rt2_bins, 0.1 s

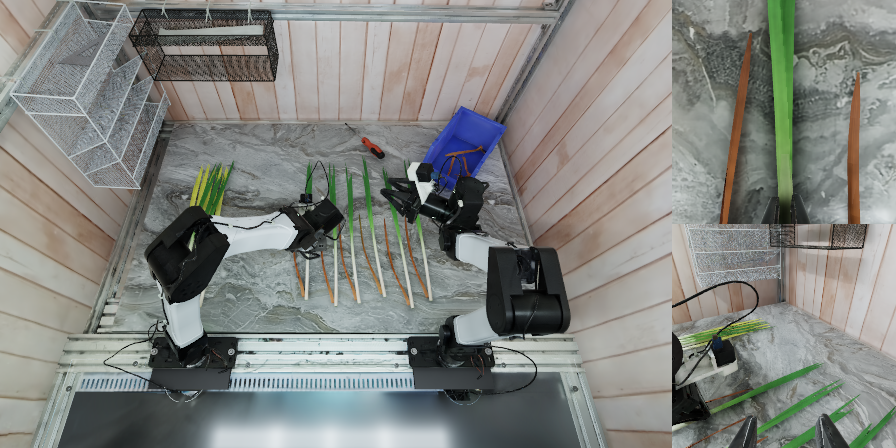R 346 -160 199, 51 86 -6, 86 -52 -2, 31. L 296 46 20, 43 3 -90, 3 -100 -2, 8. Camera -140 -26 895, 48 -1 -88, 0 -100 1

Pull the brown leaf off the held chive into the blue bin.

0 128 131 127 128 128 129 171 130 128 153 112 131 119 241
